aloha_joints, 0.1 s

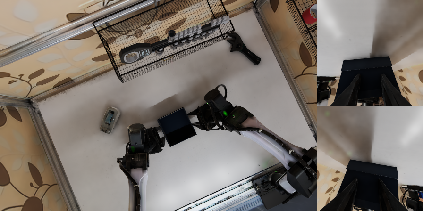R joints 19 117 76 -27 -31 114, 389 -73 53, 13 60 -79, -99 2 -16, 41. L joints -20 117 78 -30 30 -115, 389 78 56, 11 -58 -81, 99 3 12, 41. Camera 451 61 976, 5 -3 -100, -40 -91 0
[-0.349, 2.037, 1.358, -0.531, 0.529, -2.002, 0.44, 0.332, 2.040, 1.330, -0.469, -0.544, 1.986, 0.44]

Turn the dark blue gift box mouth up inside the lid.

[-0.370, 2.086, 1.370, -0.537, 0.568, -2.012, 0.42, 0.331, 2.123, 1.340, -0.494, -0.573, 1.998, 0.43]
